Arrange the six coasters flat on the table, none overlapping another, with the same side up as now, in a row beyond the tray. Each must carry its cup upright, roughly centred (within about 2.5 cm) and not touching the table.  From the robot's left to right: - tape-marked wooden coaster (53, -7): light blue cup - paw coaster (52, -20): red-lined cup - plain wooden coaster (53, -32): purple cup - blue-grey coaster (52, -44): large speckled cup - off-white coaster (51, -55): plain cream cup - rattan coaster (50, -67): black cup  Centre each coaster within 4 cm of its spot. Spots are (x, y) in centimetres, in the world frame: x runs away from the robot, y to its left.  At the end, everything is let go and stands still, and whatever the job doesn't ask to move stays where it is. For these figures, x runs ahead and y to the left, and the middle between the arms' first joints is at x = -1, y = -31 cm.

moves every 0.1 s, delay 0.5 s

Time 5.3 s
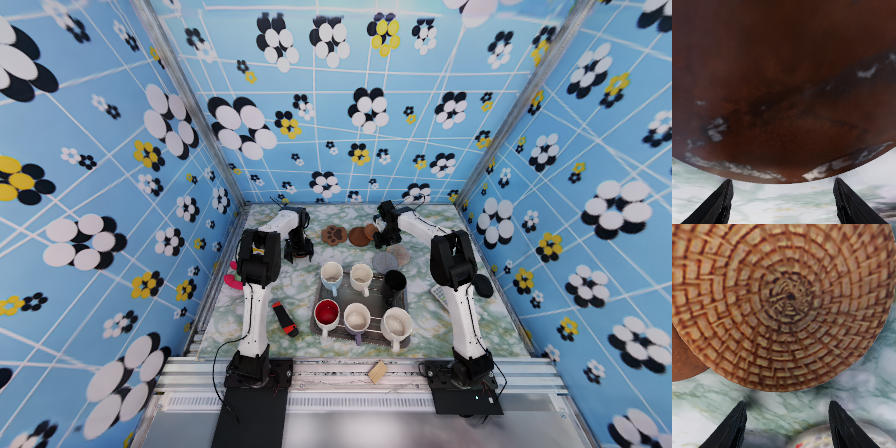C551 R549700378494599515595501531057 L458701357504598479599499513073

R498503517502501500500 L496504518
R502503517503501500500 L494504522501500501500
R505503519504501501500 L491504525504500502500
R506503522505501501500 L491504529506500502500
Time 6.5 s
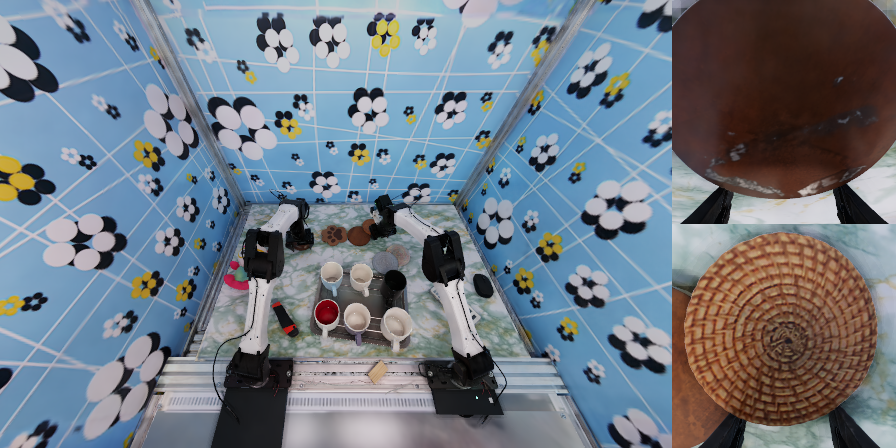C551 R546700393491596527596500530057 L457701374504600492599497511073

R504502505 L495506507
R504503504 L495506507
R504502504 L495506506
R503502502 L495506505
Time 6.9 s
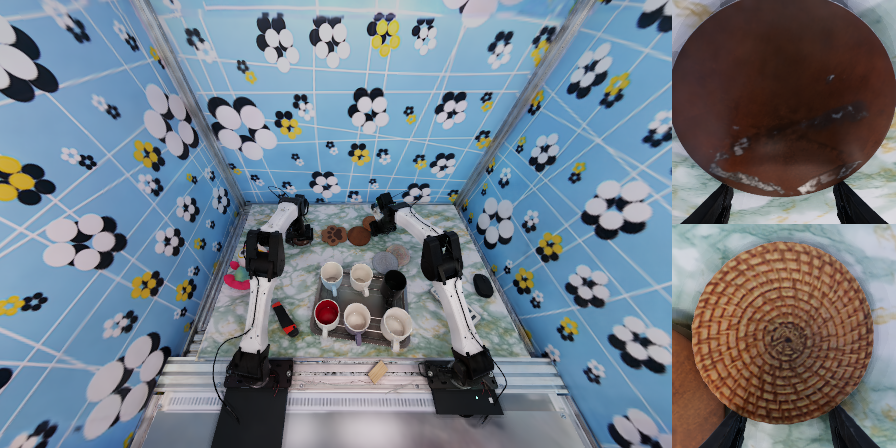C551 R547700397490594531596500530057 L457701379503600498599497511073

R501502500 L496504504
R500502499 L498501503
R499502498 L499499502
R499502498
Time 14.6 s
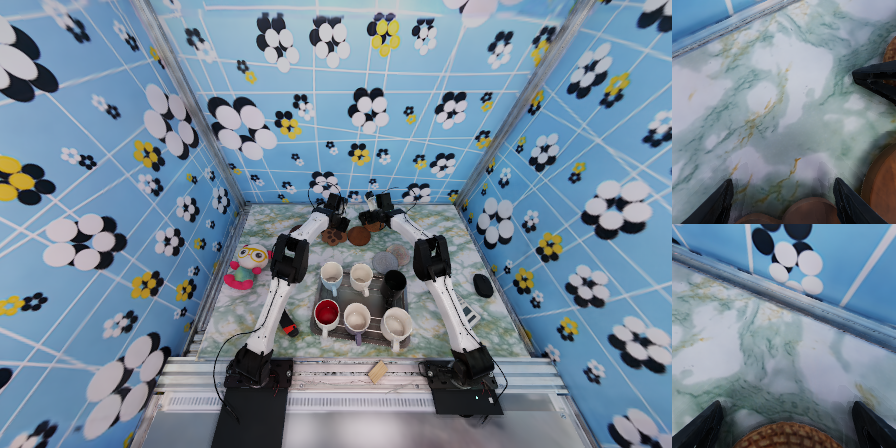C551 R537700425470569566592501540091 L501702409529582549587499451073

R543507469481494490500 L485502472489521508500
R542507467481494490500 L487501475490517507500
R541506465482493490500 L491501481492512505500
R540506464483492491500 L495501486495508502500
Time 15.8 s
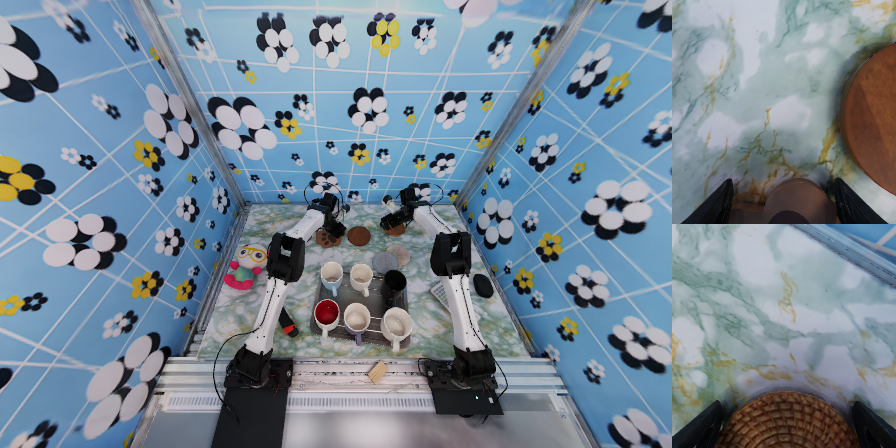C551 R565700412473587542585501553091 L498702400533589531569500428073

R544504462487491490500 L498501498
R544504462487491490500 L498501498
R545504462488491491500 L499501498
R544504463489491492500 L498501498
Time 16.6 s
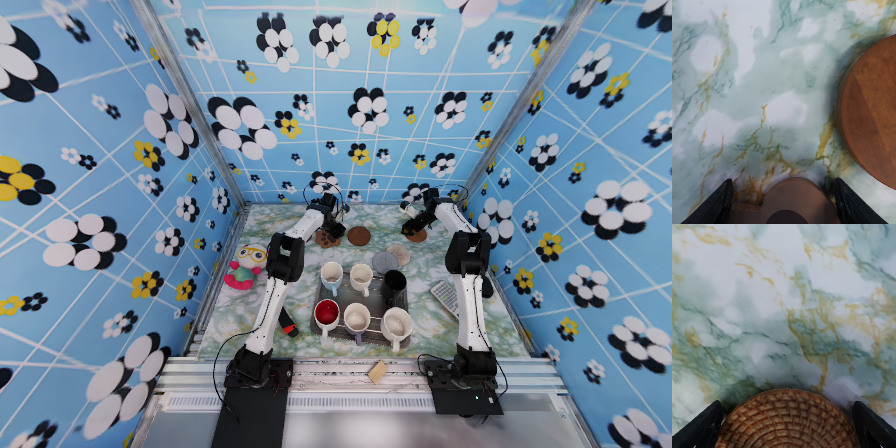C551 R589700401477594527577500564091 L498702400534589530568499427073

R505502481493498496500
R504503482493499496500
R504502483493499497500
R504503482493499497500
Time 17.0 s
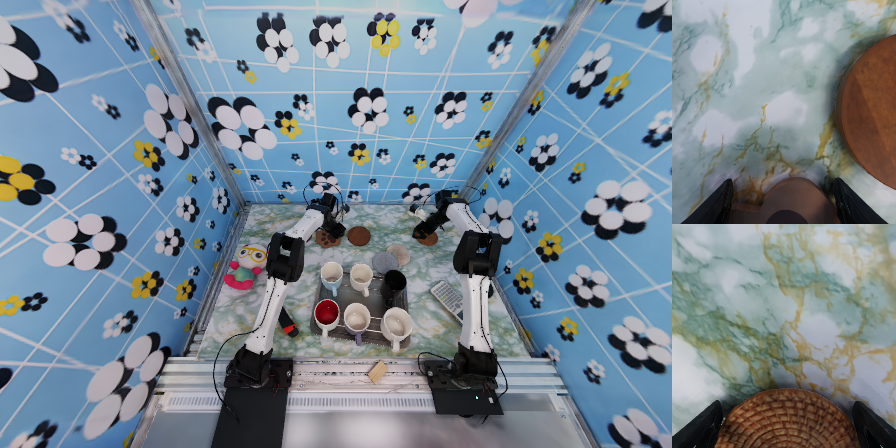C551 R598700396479595523574499568091 L498702400534589530568499427073

R503502484494499497500
R502502488495500498500
R501502493497500499500
R500501497
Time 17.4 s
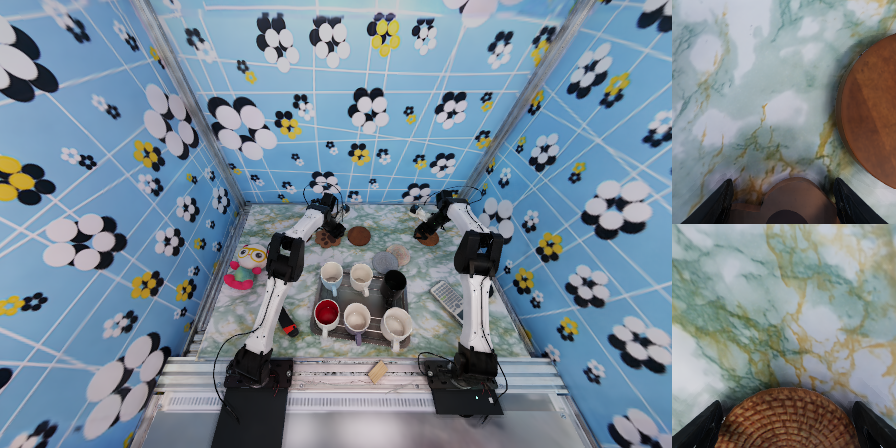C551 R598700396480595523573499569091 L498702400534589530568499427073

hold
hold
hold
hold
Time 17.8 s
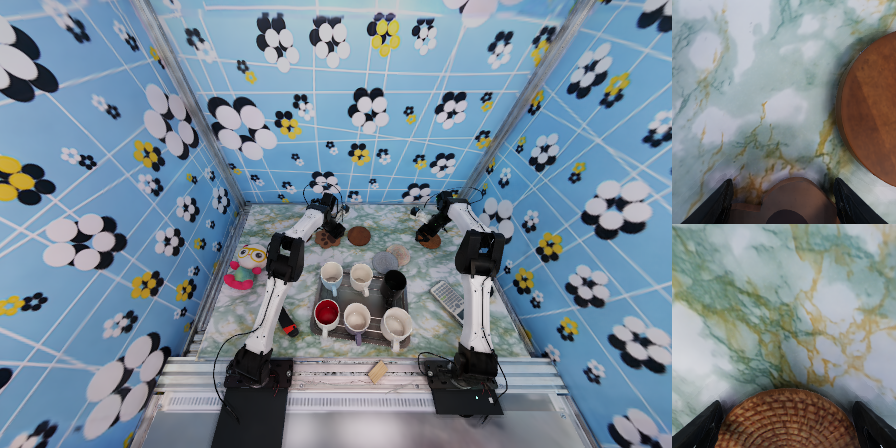C551 R599700392482597518572500569091 L497702399533590529568499427073

R498499505502500503500 L503498506503500497500
R498496511504500505500 L506495511505500495500
R498484517508500509500 L509480517508500492500
R497472523513500513500 L512464521511500489500
R496458523515500514500 L510448514511500489493
R494446518516499514500 L508431506512500490493
R477442512514496510495 L502424482510497492491
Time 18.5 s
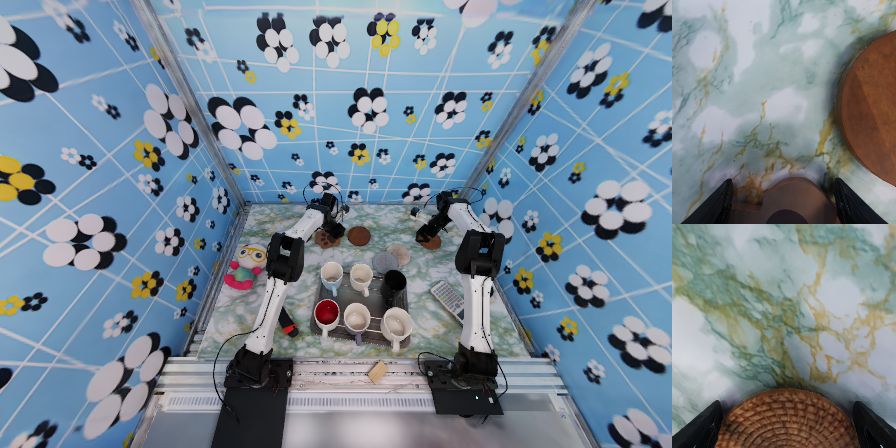C551 R599700392483597517572501569091 L497702399533590529568499427073

R461439506513493506495 L498423462509494494494
R441450499510492504493 L495434446508493496492
R422465494507491502500 L494444445509492497495
R414479493505491501494 L495456443508491498492
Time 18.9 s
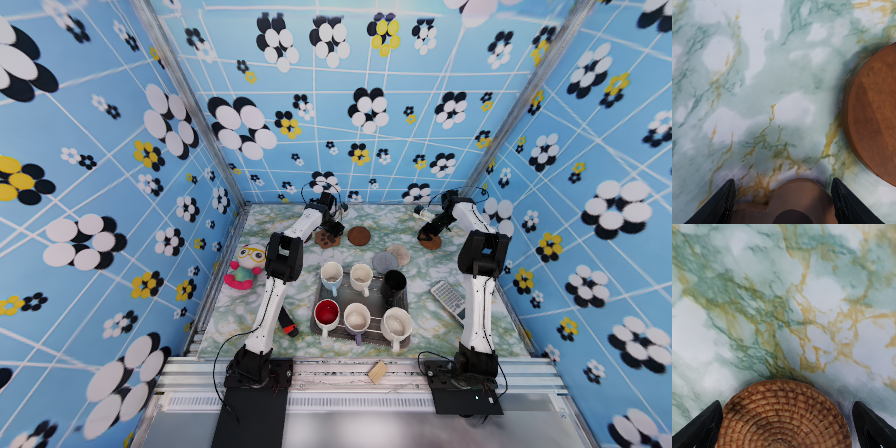C551 R601698392475595520573505568091 L496699400535588531570497429066

R417485496506492499500 L494462442506490499494
R423486499507495499494 L492463442506489499492
R427484501508497499500 L490464441505489499495
R431484503508498499495 L490467441505489499493
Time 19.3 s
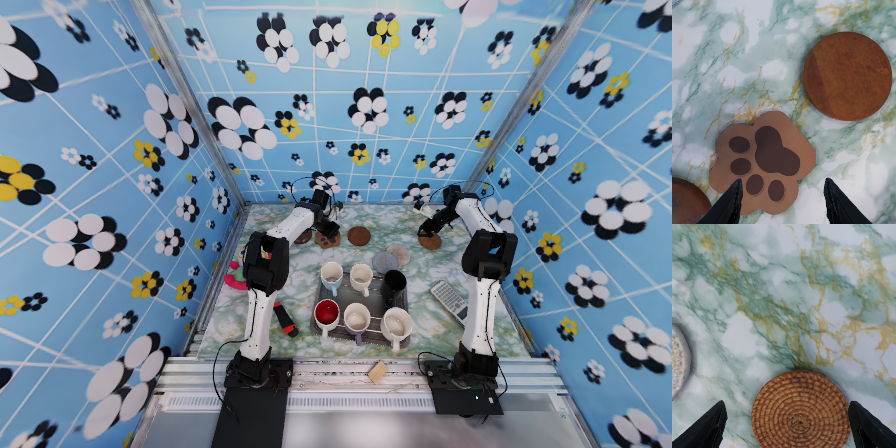C551 R589687387472594520569505573084 L490682380533589532575496434057

R433484504508498500500 L489471441504490500495
R445488506507498501495 L490482450502490501493
R455491509506499501500 L491490458500489501500
R470497515506500502500 L496502478500491501500
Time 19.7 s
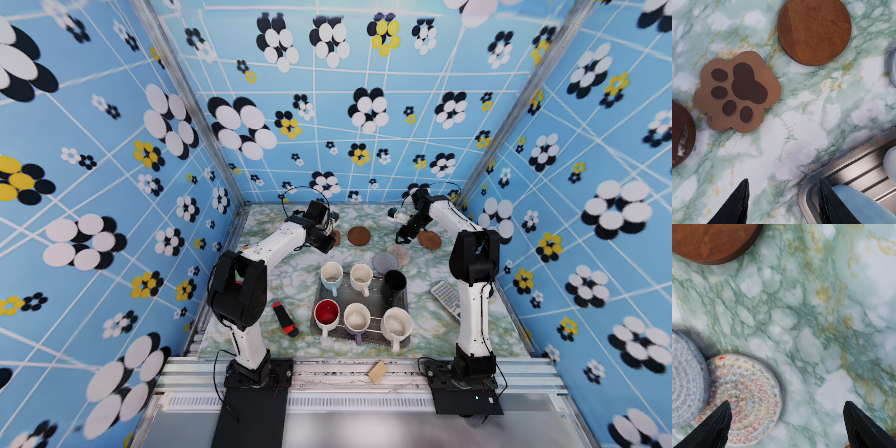C551 R563689380474596511559506580077 L486674357528590534581497442047

R479507516505502503500 L499511491501494500500
R487514514503502503500 L502513502502496499500
R488515515504502504500 L505511507504498498500
R489510515504502504500 L508504510506500497500
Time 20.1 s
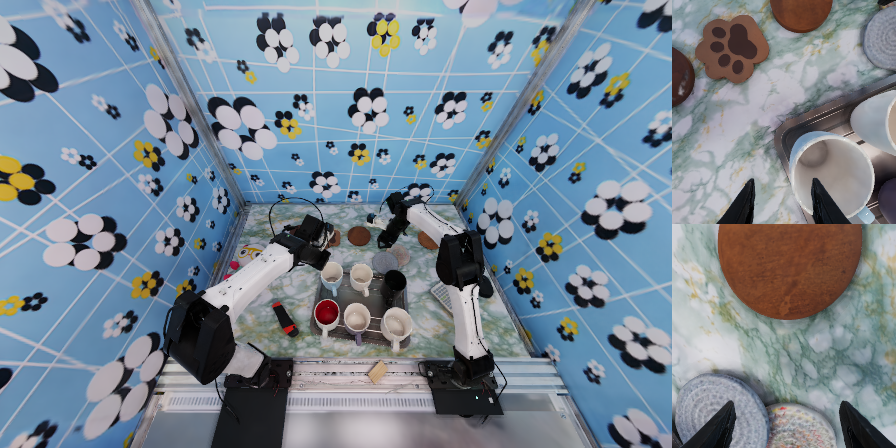C551 R545689375478597510554503584071 L482667339523590537586499449039

R489505514505502504500 L509501511506500497500
R489502514505502504500 L508500509505501498500
R489501514505501504500 L508499509505501498500
R489500513505501505500 L508499508504501498500
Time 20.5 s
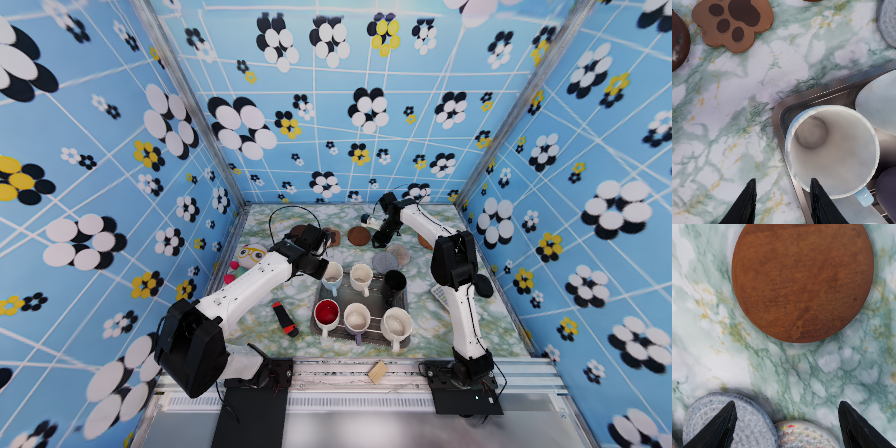C551 R543691376479597511554502584071 L480671334519592535589499455039

R489500513505501505500 L508499507504501498500
R489500511504501504500 L507499506504501498500
R491500507502500504500 L505499504503501499500
R492500503501499503500 L502499502
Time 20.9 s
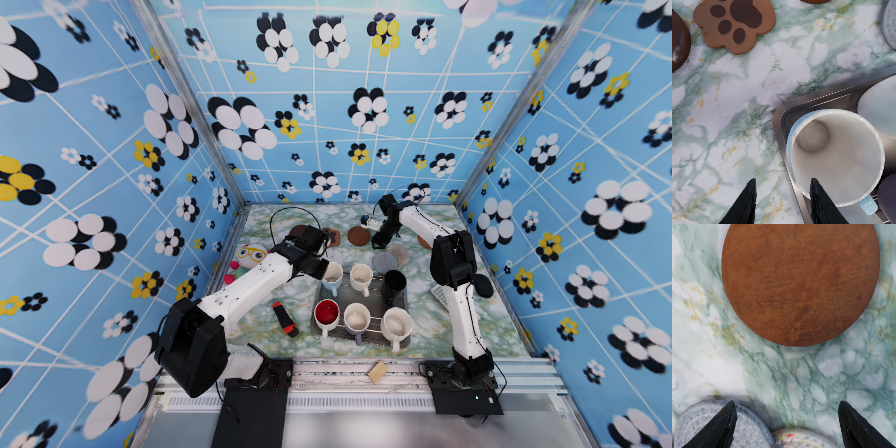C551 R543693377480597511555502584071 L480672335519591536589499455039

R494497502
R496494502
R497494502
R499495501
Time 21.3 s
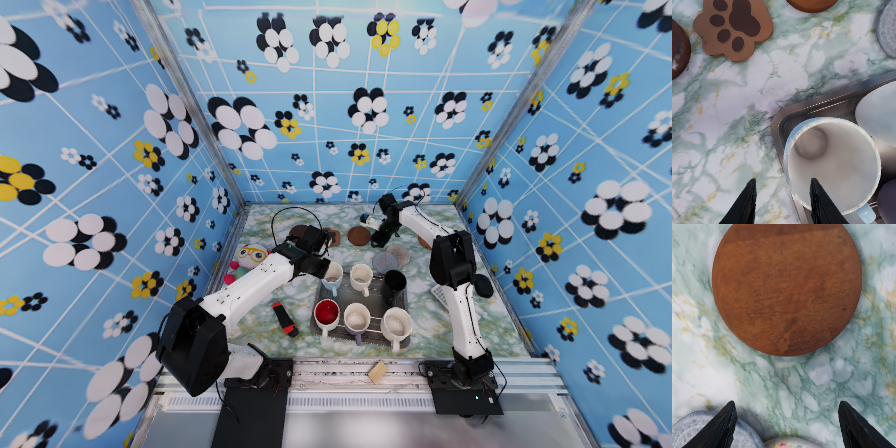C551 R542694379478596515556500583071 L482672337521590539589499454039

R500496501
R501498499
R501498499
R501498499
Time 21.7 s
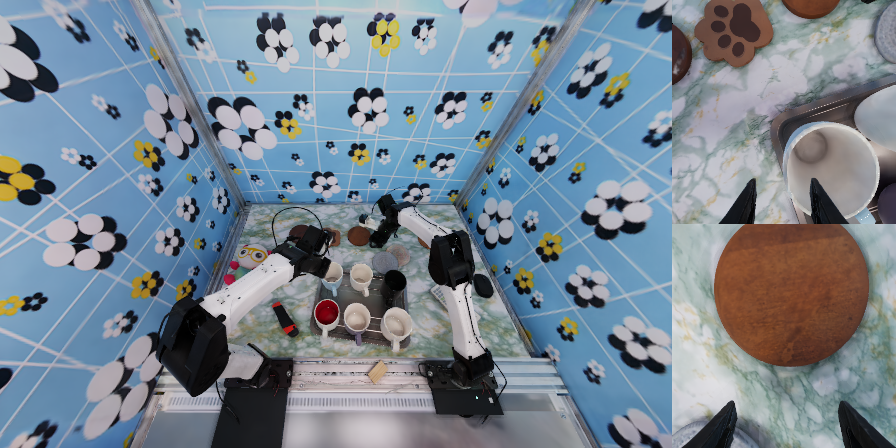C551 R540694380476596515555501583071 L482671337521589539589499454039

R501498499
R501498499
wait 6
R501503500
R502509500
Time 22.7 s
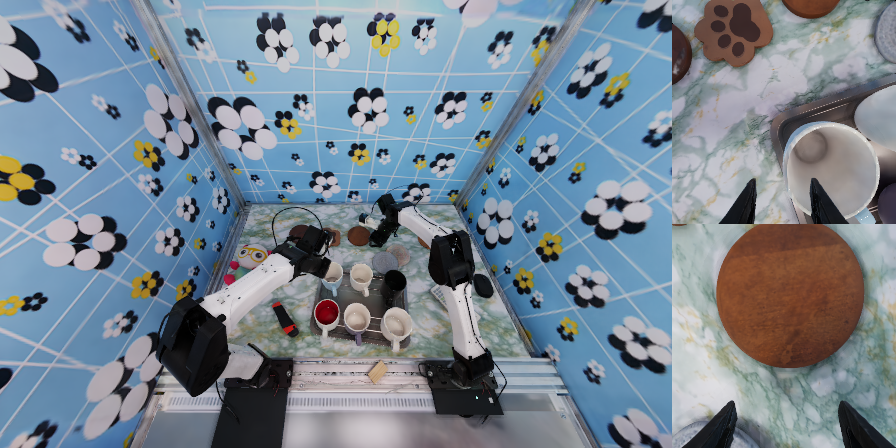C551 R540693380476596515555501583071 L482671337521589539589499454039

R499513502500501500500
R496517504
R494517507
R493520507
R493521506
R495520505
R497516504
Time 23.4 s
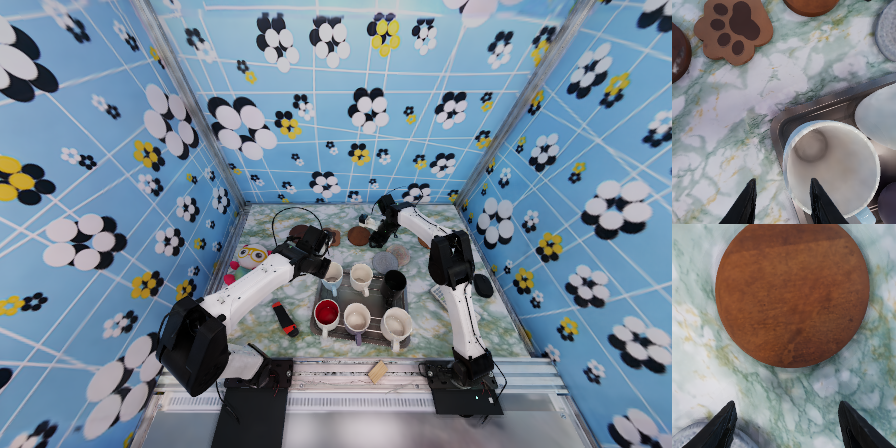C551 R540694380476596515555501583071 L482672337521590539589499454039

R498513504
R499513504
R499513503
R494513507
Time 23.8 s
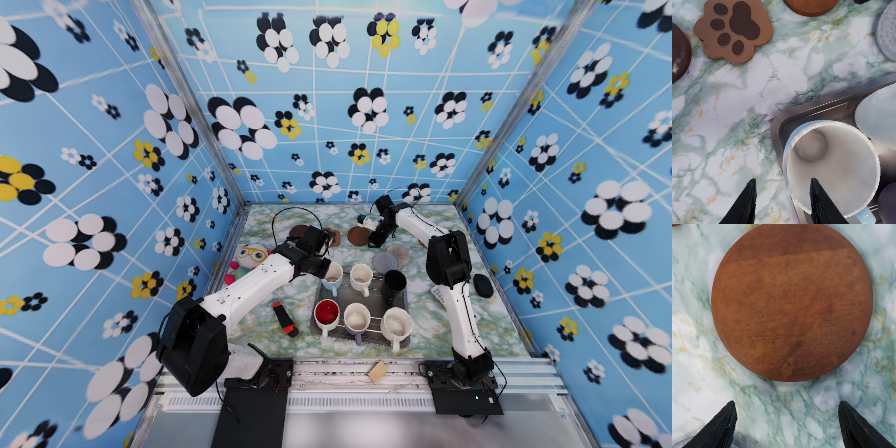C551 R538697381475596515555501584071 L482672337521590539589499454039

R489511509
R482507510500501501500
R478504506500501502500
R480503503500501502500
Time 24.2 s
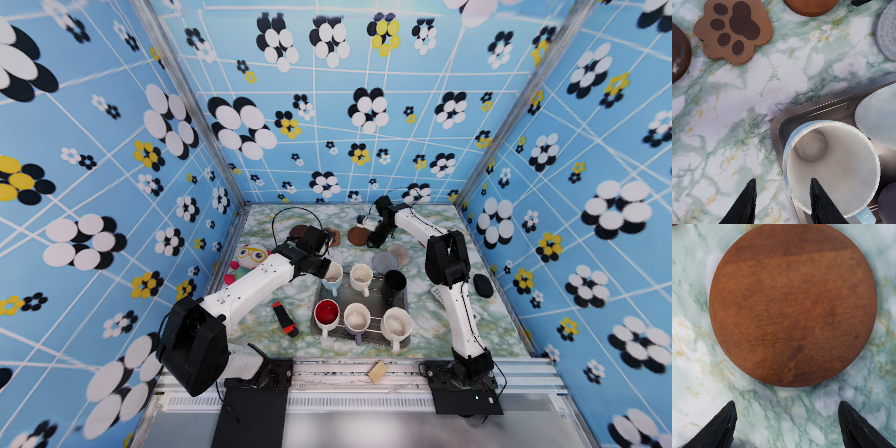C551 R538697381475596516555501584071 L482672337521590539589499454039

R482505502500501502500
R490506499
R496507498
R499508498
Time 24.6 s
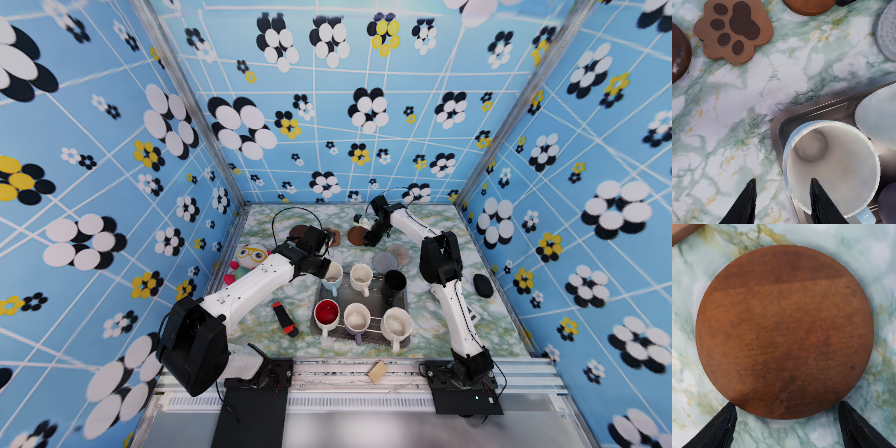C551 R533699386474595518555499583071 L482672337521590539589499454039

R500508498
R500508498
R500508498
R500507498
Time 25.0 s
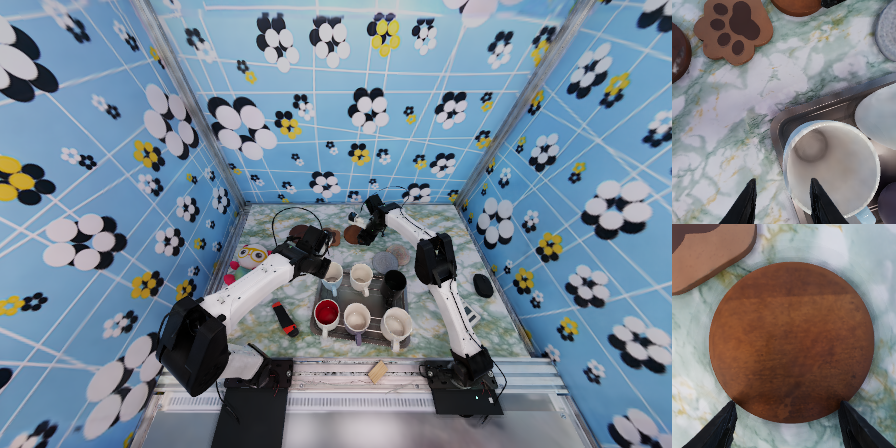C551 R528698387472594520555499583071 L482672337521590539589499454039

R500507498
R500507498
R500507498
R501507497
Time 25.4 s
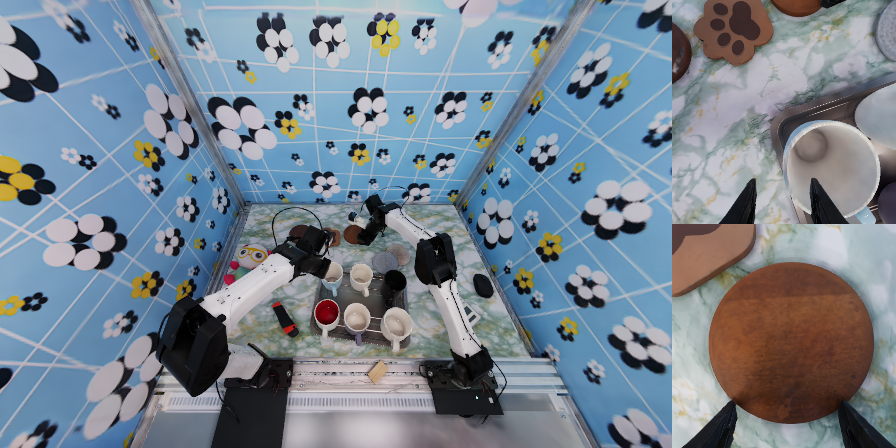C551 R528698387472594520556499583071 L482672337521590539589499454039

R501507497
R501507497
R502499496
R503491496
R509474492498501500500
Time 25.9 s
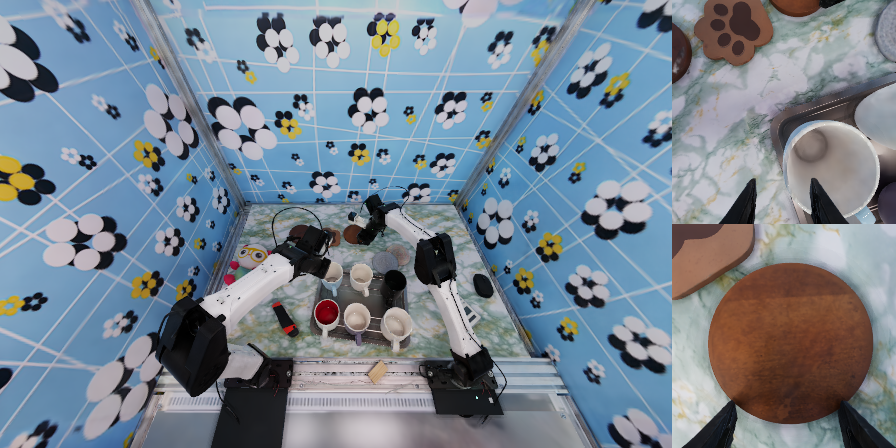C551 R528698387472594520556499583071 L482671337521590539589499454039

R515457487498502500500
R521444478500511501493
R523432470502519502493
R528425462507523503491
R528423464514524503494
R530434459515524503492
R530444458515524502495
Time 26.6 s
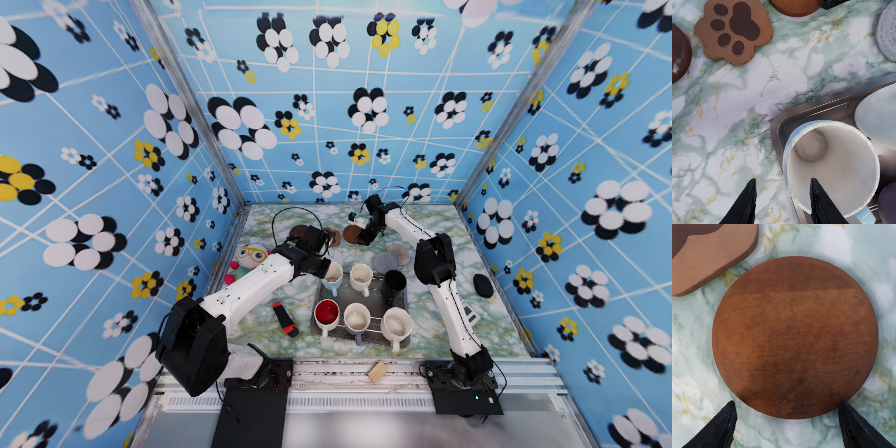C551 R529698383473595515557503582068 L482671337521590539589499454039

R528452456514524502492
R528455455514525502494
R529456453514525502492
R531456451513525502495
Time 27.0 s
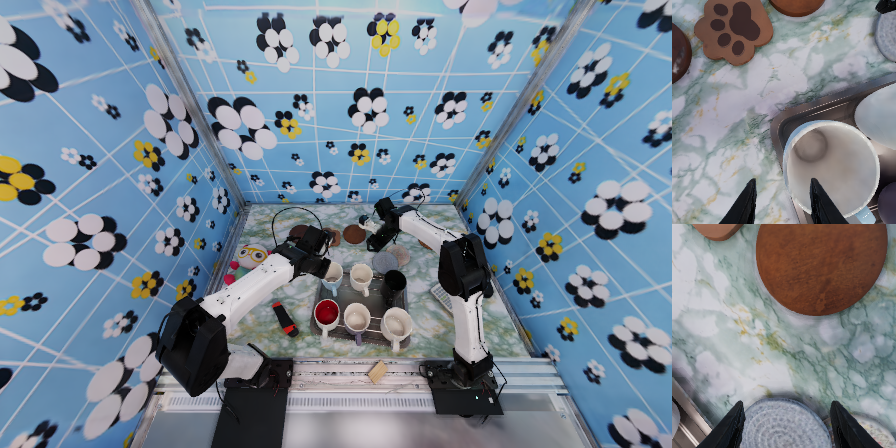C551 R539684364477596518573506568057 L482671337521590539589499454039

R531461453513524501494
R531466454511523501500
R528478463509523500493
R526486472507523499495
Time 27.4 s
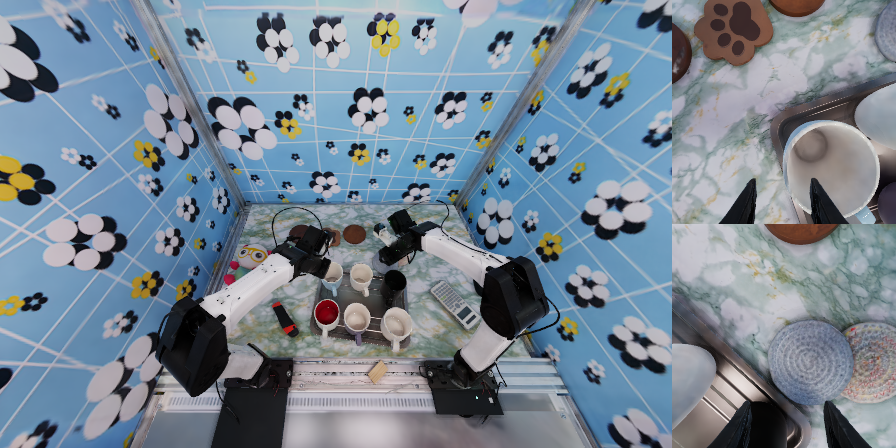C551 R547677345481595526586503551048 L482671337521590539589499454039

R520496487506518499500
R516502497506512498500
R512503504507508499500
R508500509508505499500
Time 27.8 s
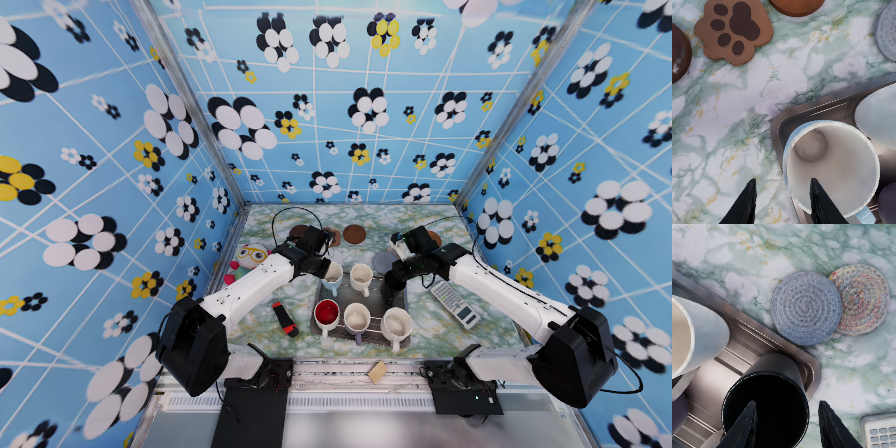C551 R553669328484592536594503533040 L482671337521590539589499454039

R506493511509504500500
R505490511509503500500
R506488509509503499500
R507488508508503499500
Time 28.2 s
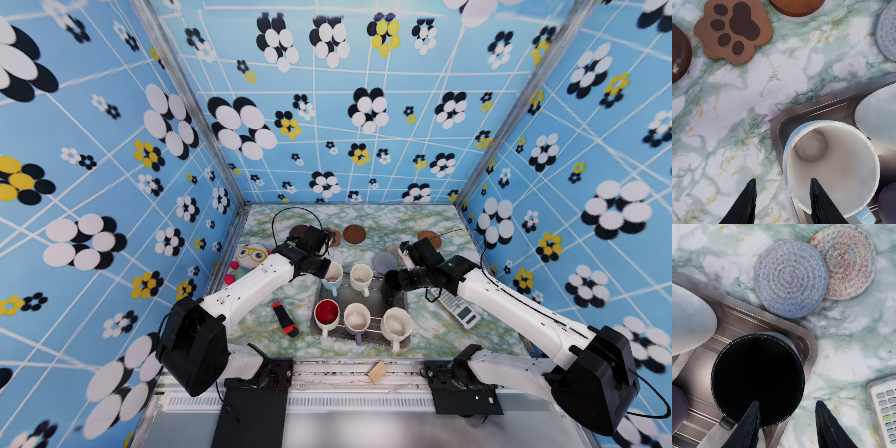C551 R556673323490593536598502522038 L482671337521590539589499454039

R507488507508503499500
R507489507507502499500
R506489506507502499500
R504490504505501500500
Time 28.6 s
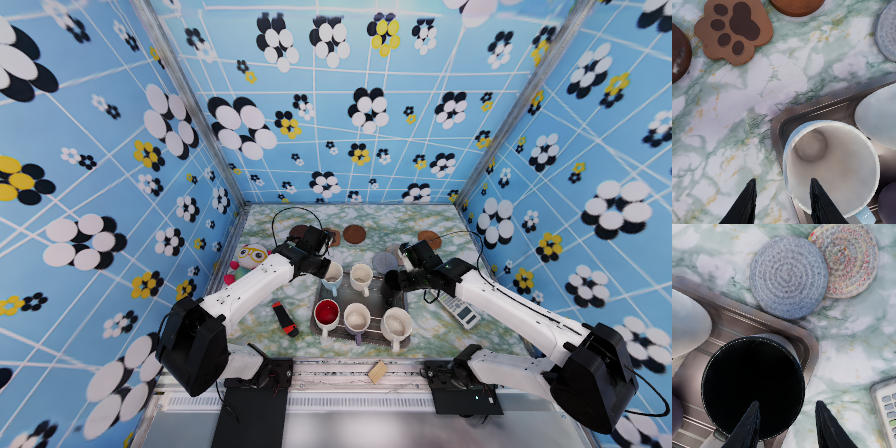C551 R556674324490592537598502521038 L482671337521590539589499454039

R502493502503500500500
R502498501
hold
hold
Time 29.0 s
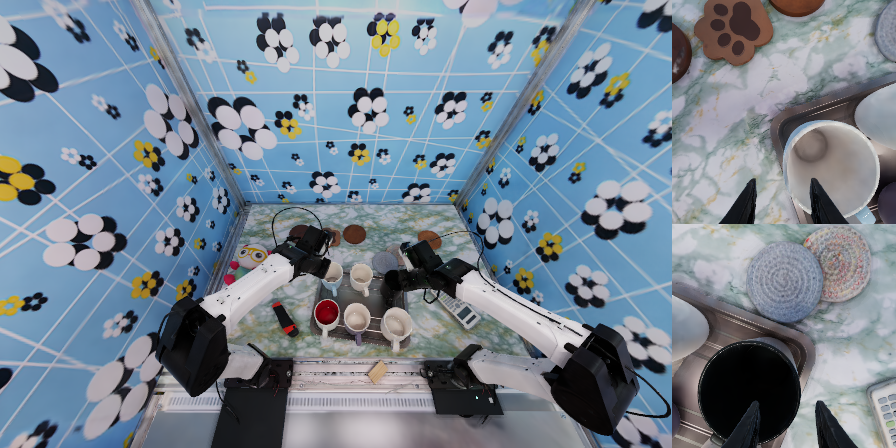C551 R557673325491591540598501519038 L482671337521590539589499454039

R502509503 L501509503
R503517506 L502517505
R502525508 L503525507
R498528509 L505529510
